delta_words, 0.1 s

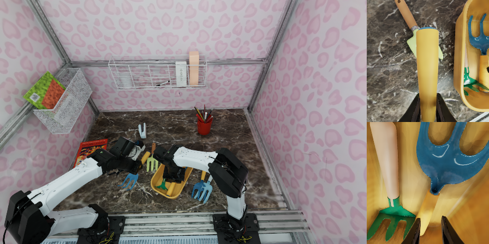R -60 824 329, -5 100 -6, 99 5 -11, 30. L -233 750 374, 28 90 32, 90 -13 -42, 18. Camera 873, -1 75 66, 100 2 0

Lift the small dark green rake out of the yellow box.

R left 26 up 18 away 16 tipaway 6 cw 7 tipleft 5 close 1 L right 0 tipaway 0 close 18
